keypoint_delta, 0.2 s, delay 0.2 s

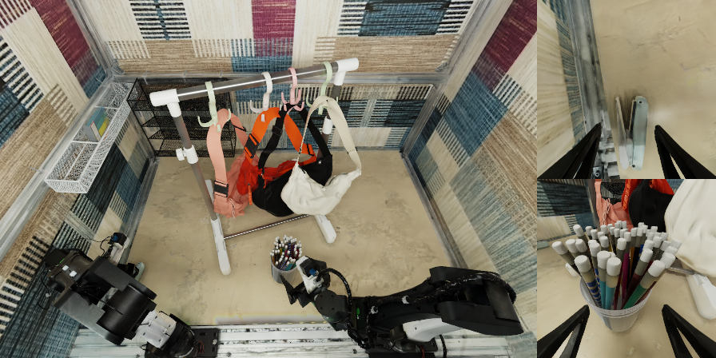R 72 783 281, -54 28 79, 82 -4 57, 92. L -463 826 295, 7 90 43, 99 0 -15, 69. Camera 881, -1 78 62, 100 1 0

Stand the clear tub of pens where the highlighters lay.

R480493516494489495491496500 L504523509496502497504504492
